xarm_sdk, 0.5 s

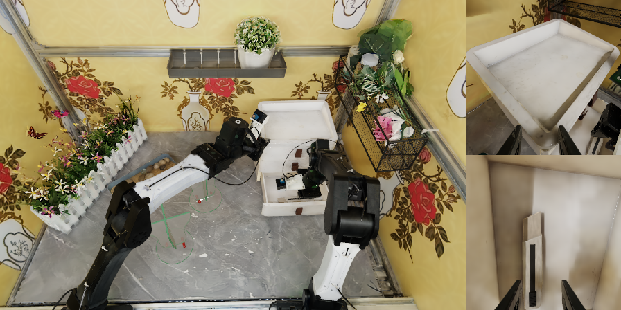R 386 -326 58, 17 21 -96, 98 8 19, 41. L 475 -188 249, 65 -67 -37, -72 -70 -1, 35. Camera -138 -71 894, 64 -2 -76, -2 -100 1
right.set_servo_cartesian([386.0, -325.8, 58.4, 168.7, -10.8, 96.7])
right.set_gripper_position(375)
left.set_servo_cartesian([474.8, -187.7, 249.1, -179.2, -68.5, -46.6])
left.set_gripper_position(320)

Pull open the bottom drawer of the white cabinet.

right.set_servo_cartesian([380.7, -325.4, 32.4, 171.6, -11.3, 95.5])
left.set_servo_cartesian([475.7, -197.2, 259.9, -180.1, -68.0, -46.3])
left.set_gripper_position(82)
